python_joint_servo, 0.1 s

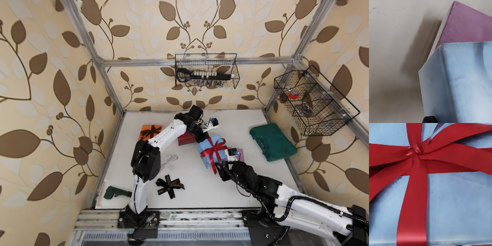R joints 54 49 28 -13 20 33, 215 -104 161, 73 43 -52, 33 -90 -29, 41. L joints -36 120 109 -51 32 30, 361 -58 167, 1 -65 -76, -96 -22 17, 0. Camera -109 63 885, 64 1 -77, -1 -100 -2
right.servo_j([0.946, 0.854, 0.490, -0.233, 0.352, 0.568])
right.gripper.move(0.041)
left.servo_j([-0.622, 2.092, 1.896, -0.897, 0.552, 0.529])
left.gripper.move(0.000)

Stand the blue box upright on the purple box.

right.servo_j([0.660, 0.698, 0.425, -0.258, 0.007, 0.318])
right.gripper.move(0.040)
left.servo_j([-0.717, 2.166, 1.950, -0.841, 0.533, 0.337])
